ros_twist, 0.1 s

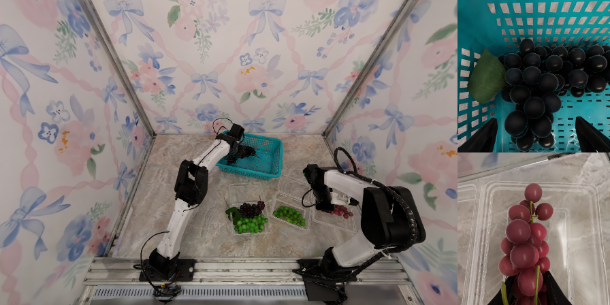R 229 -381 53, -18 -52 -83, -95 32 0, 27. L 543 45 67, 49 -11 -86, -24 -97 -1, 80. Camera -49 74 797, 63 0 -78, 0 -100 0

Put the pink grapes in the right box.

right_twist: {linear: {x: 0.001, y: 0.000, z: -0.022}, angular: {x: 0.00, y: 0.00, z: 0.00}}
right_gripper: {position: 0.020}
left_twist: {linear: {x: 0.001, y: -0.001, z: -0.033}, angular: {x: 0.00, y: 0.00, z: 0.00}}
left_gripper: {position: 0.080}
